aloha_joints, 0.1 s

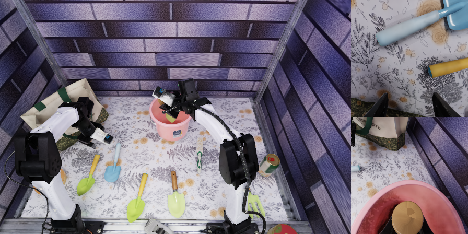R joints 24 110 97 -25 -27 -40, 467 -20 230, 48 69 -54, 88 -37 30, 22. L joints 1 108 86 -66 6 113, 360 297 85, 4 -9 -100, -93 37 -7, 60. Camera -142 -85 881, 64 1 -77, 1 -100 0
[0.011, 1.887, 1.495, -1.151, 0.103, 1.970, 0.64, 0.417, 1.917, 1.698, -0.428, -0.468, -0.693, 0.23]

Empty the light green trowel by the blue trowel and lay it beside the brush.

[0.011, 1.887, 1.495, -1.151, 0.103, 1.970, 0.64, 0.425, 1.893, 1.816, -0.622, -0.382, -0.619, 0.00]
